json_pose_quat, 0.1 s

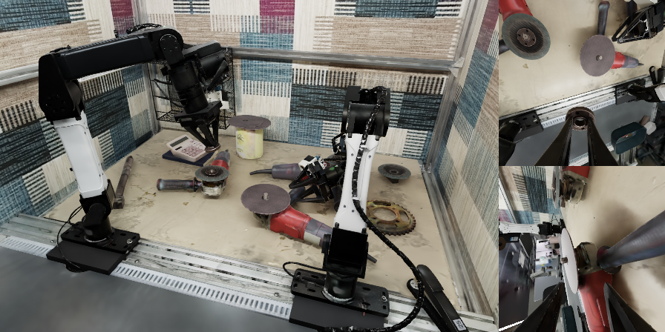R 258 -164 86, -37 84 -40, 25 -32 -91, 55. L 146 39 264, 9 -29 -95, -18 -95 27, 20. Camera -531 -268 600, 84 26 -48, 29 -96 -1
{"right": {"position": [0.258, -0.164, 0.086], "rotation": [0.543, -0.807, -0.215, 0.086], "gripper": 0.055}, "left": {"position": [0.146, 0.039, 0.264], "rotation": [0.142, 0.985, -0.082, 0.058], "gripper": 0.020}}

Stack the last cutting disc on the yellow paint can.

{"right": {"position": [0.256, -0.164, 0.089], "rotation": [0.545, -0.808, -0.207, 0.092], "gripper": 0.054}, "left": {"rotation": [0.142, 0.985, -0.083, 0.058], "gripper": 0.000}}
